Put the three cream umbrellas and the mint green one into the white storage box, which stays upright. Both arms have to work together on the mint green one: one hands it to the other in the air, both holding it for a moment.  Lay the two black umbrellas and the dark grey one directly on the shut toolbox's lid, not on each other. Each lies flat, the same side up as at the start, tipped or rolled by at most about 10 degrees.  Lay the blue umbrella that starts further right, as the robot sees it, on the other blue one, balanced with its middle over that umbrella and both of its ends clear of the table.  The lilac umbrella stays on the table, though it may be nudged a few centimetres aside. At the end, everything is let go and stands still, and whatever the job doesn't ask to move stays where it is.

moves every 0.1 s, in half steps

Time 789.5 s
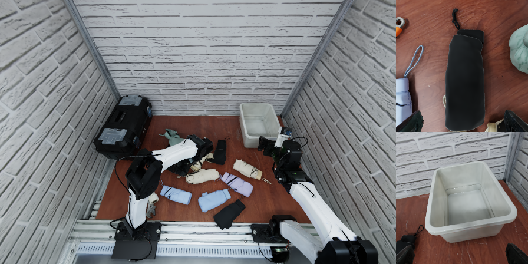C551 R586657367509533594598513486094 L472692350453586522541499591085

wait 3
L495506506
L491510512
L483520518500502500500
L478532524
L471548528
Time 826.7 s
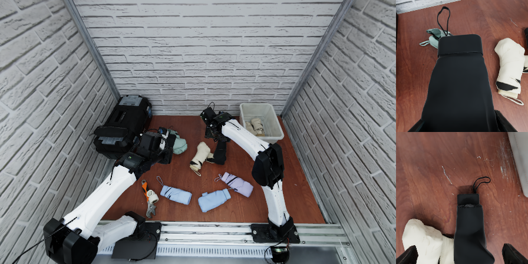C551 R524680386516588544596496472087 L456662356517573566597500475059

R403548410492530503500 L401440588506486498490
R400556413491530502500 L401440588505484496490
R400548415495530504500 L403434590508484497490
R412532424498526504500 L402430593508484497490
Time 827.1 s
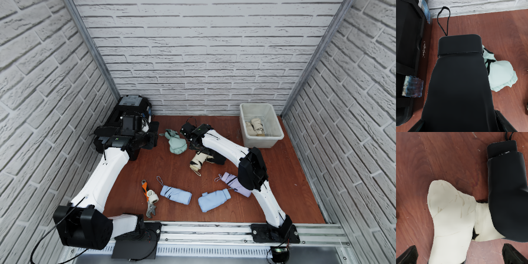C551 R503691372516591539593499463087 L436655372507574567600499490059

R425522432498524501500 L401430594509482498490
R454512450497522500500 L398434593509480498490
R475506464498518497500 L399438592509480498490
R503498475498512494500 L397446592506478498490
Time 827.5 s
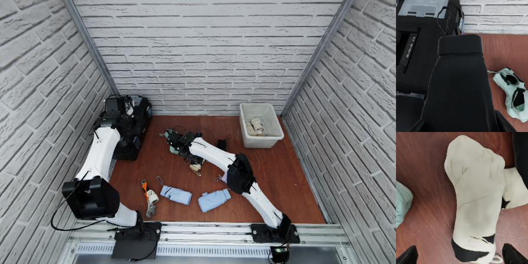C551 R491696366515592537590503456087 L417647389496573569600500506059

R517490482497508492500 L393452594506476498490
R520488487498504491500 L391466594506474498490
R519488488498502491500 L387480592506472498490
R517486489498500491500 L388502588504470499490
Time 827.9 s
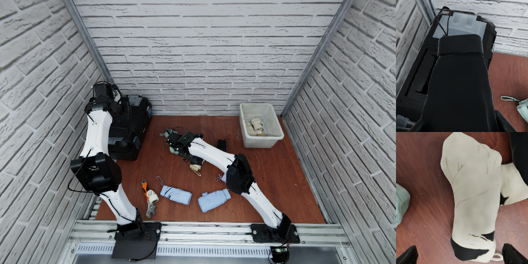C551 R492696365516592536588503453087 L398644406487571569598500519059

R516486491498500491500 L389518585504470499490
R514486492500498493500 L405536573504472499490
R508488497 L417544563504474499490
R506494498 L443534541506480498490
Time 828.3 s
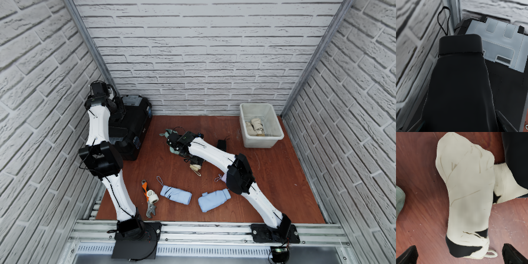C551 R493695364518592535588500453087 L382655418479573565595500532059

R504494499 L462514532510486500490
R504494502 L480486520511490501490
R502496503 L489466519515494503490
R501496502 L492462516515494503490
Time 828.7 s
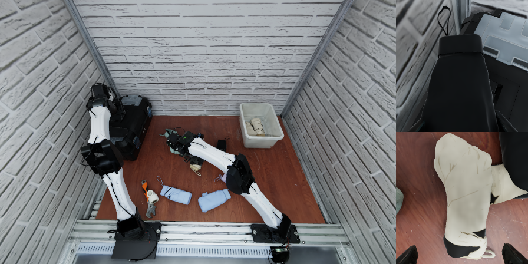C551 R494695364520591536588499453087 L379659419477574563594500535059

L495466514515496503490
R498496501 L495468514514496502490
R497494502 L497468512512496503490
R497494502 L497472510511496501490
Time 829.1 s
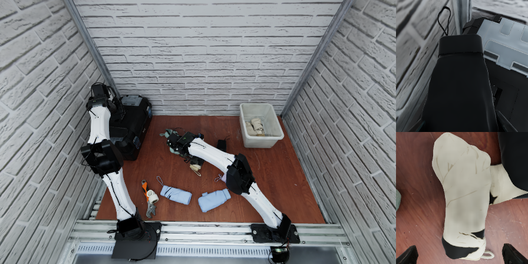C551 R494695363520591535588499453087 L378658420476573564593499536059

R497494502 L498476507510498503490
R497494502 L501478504507498502490
R498492501 L501484502
R498492501 L502488496
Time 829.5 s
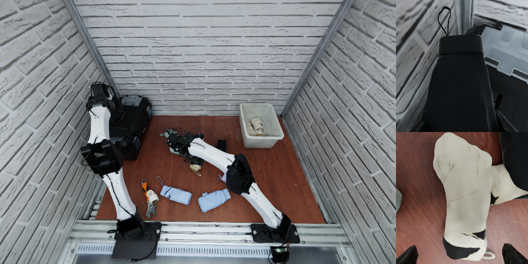C551 R494695364520591536588499453087 L378657421474571566593499537059

R498492501 L502488496
R498492501 L502490496
R498492501 L502490496
R498494501 L502490496
R500494500 L502490496
R500496500 L502490496
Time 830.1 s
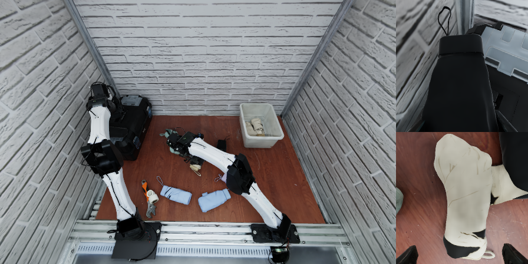C551 R494694364519591536588500453087 L378657421474571566593499537059

L502490496
L502490496
R500504500 L500492497
R500504500 L500496497
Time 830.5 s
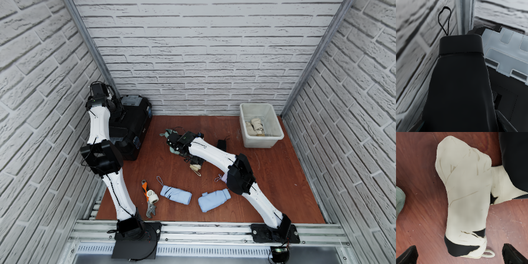C551 R494694364519591536588500453087 L378655421474570567593499537059

R500504500
R500504500
R500504500
R500504500
R502508503 L500508500
R503512508 L500512500496500498490
R508532514 L502524499493500498490
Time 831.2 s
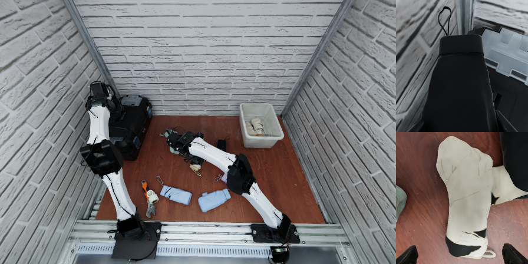C551 R493694364518591537589501454087 L378655421474570566593499537059

R513552520 L502534499492500496490
R517572522 L500546500490500497490
R516574531 L498558501489500496490
R510564530 L500566500489500496490
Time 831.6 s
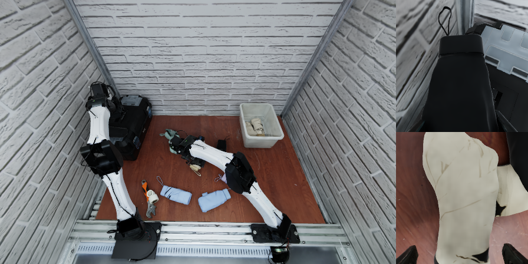C551 R496704366521591535589497454087 L378657420475572565593499538059

R503554528 L500570503489502496490
R497540520 L501560504492502496490
R498534514 L499544508
R500528507 L500534510
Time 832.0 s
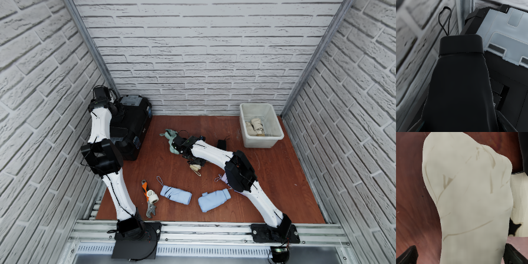C551 R496708369518591537589501454087 L378663419476574562593499538059

R504528502 L500532510
R507526500 L500526507
R506526498 L502520509
R505524496 L500522507
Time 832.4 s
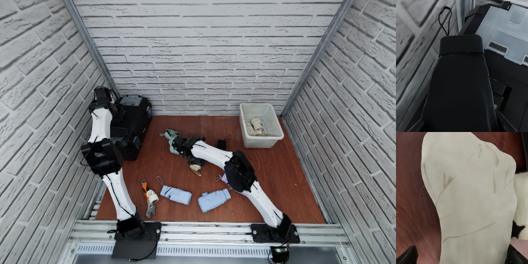C551 R496709369518591538589501454087 L378664420476574562593499538059

R503518498 L502520506
R503516498496500498460 L502520506499502498517
R503516498496500498460 L504518505499502498517
R500514497497502500460 L501512504499500498515
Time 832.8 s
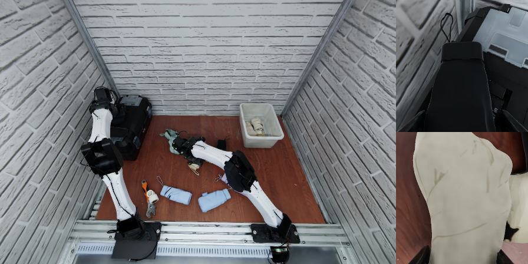C551 R497709369519591537589500454061 L378664421475573564593499537074

R499512498497500500460 L502516499
R500510497497500500460 L502522493493500498500
R500510497497500500460 L504522492492500496500
R494506502 L502512493493500498500
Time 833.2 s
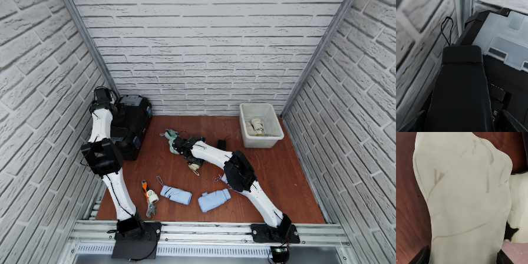C551 R497710369519591537589500454061 L378664421475573564593499537074

R486502505 L502498493497500500500
R474486512500500503490 L502468496503500500500
R464472515504500505490 L502438496510500503500
R472448519507500510490 L514410492514500505500
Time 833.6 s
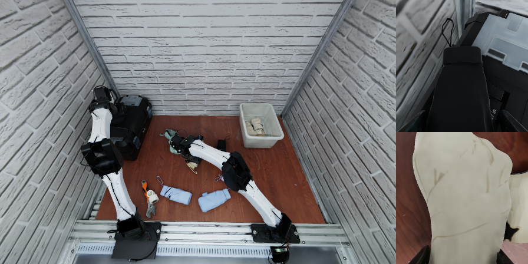C551 R493709372518591537589501454061 L378662421475572565593499537074

R487426520511498511490 L527392487516500505500
R526398528516494511490 L562402470512498503520
R554370537521490511490 L594416461508496501520
R590342555525486513490 L627460445500494497511
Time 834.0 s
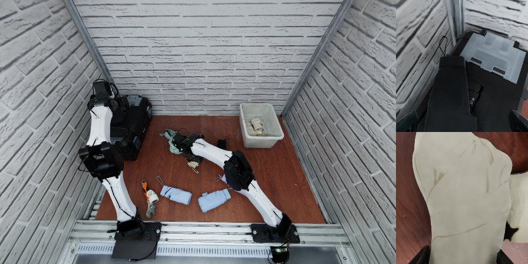C551 R498707372517592536590500457061 L388648417475567570593498536094

R607322577531482514490 L639500441492490493500
R608314588535478516490 L635542437487486493500
R604320587537474515490 L626558441487482493500
R601332576534470512490 L618572440485480494500
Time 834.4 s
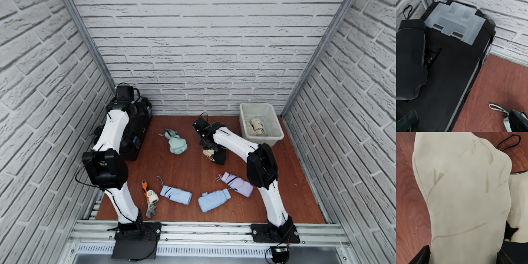C551 R519690383511590542592506462061 L414653407478573564593497536094

R602340571530470510490 L613568444489480496500
R602342568530468510490 L610568446493480498500
R604338567530468510490 L607570446495480496500
R608336566531468511490 L607574449496478498500
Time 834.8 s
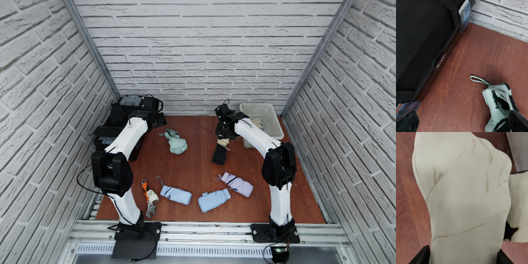C551 R538679393504589545596510472061 L436666398478579558592498538094

R607332564531468511490 L605576450496478498500
R605336565533466513490 L605580450494478499500
R606344563533464513490 L604586448493478500500
R609380560530464512490 L590590453491478502500
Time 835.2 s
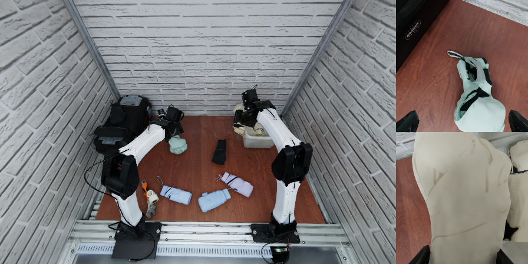C551 R560665404493586551597518483061 L458675390479580557591494541094

R611418559527464512490 L579604455486480505500
R595460555520464510490 L548594464486482508500
R579482550517466509490 L524578469487482510500
R545472539519470508490 L499552478489484511500
